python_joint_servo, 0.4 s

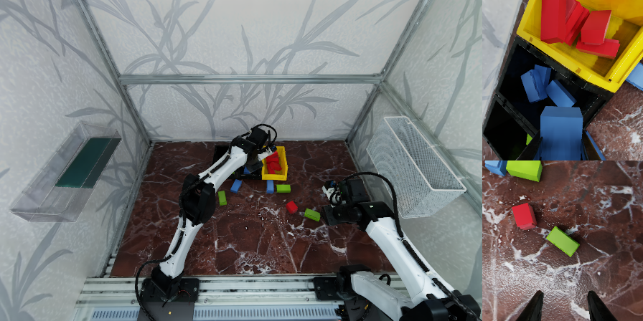R joints 7 57 44 -52 -2 -6, 229 -276 138, 41 9 -91, 21 -98 0, 41. L joints -34 136 130 -56 -10 32, 484 0 133, 46 -12 -88, -82 -44 -37, 31. Camera -122 55 884, 64 0 -77, -1 -100 0
right.servo_j([0.114, 0.988, 0.774, -0.916, -0.039, -0.107])
right.gripper.move(0.041)
left.servo_j([-0.601, 2.367, 2.266, -0.980, -0.172, 0.566])
left.gripper.move(0.031)

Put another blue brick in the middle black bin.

right.gripper.move(0.040)
left.servo_j([-0.569, 2.524, 2.295, -0.823, -0.236, 0.894])
left.gripper.move(0.000)
